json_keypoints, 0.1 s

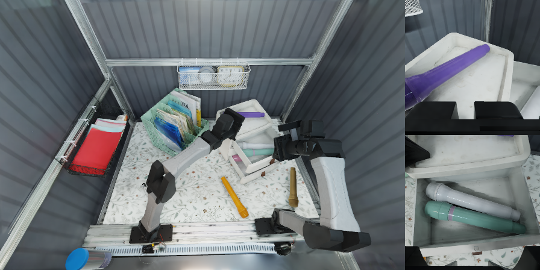R 238 -305 274, 57 19 -79, 26 -96 -5, 43. L 413 -148 254, 64 -69 -34, -74 -68 -1, 0. Camera -107 54 899, 62 -3 -79, -6 -100 -1
{"right": {"points": [169.4, -328.6, 369.3, 230.1, -274.7, 275.4, 246.8, -335.9, 272.5]}, "left": {"points": [336.4, -65.0, 294.9, 405.5, -154.5, 253.4, 420.3, -141.0, 253.7]}}

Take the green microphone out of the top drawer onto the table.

{"right": {"points": [185.8, -305.2, 370.0, 262.1, -263.8, 281.2, 254.9, -325.9, 268.9]}, "left": {"points": [336.4, -62.8, 273.1, 403.7, -149.7, 224.1, 418.4, -136.2, 224.2]}}
